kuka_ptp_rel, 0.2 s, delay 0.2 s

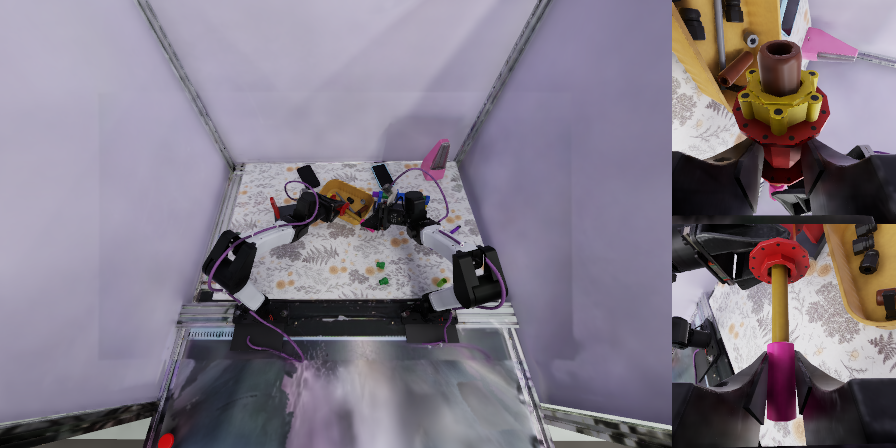R joints 14 82 42 12 -51 19, 301 -82 162, 35 89 -30, 63 -46 -63, 24. L joints -33 93 51 15 3 -89, 374 14 163, 73 -53 -44, 36 -26 90, 34. Camera -174 11 958, 51 2 -86, 1 -100 -2

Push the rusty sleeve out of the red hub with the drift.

R: PTP_REL {A1 -0.12, A2 -0.05, A3 -0.10, A4 0.01, A5 -0.14, A6 -0.10}
R: GRIP(0.0)
L: PTP_REL {A1 -0.08, A2 0.04, A3 0.01, A4 0.10, A5 0.07, A6 -0.06}
L: GRIP(0.0)
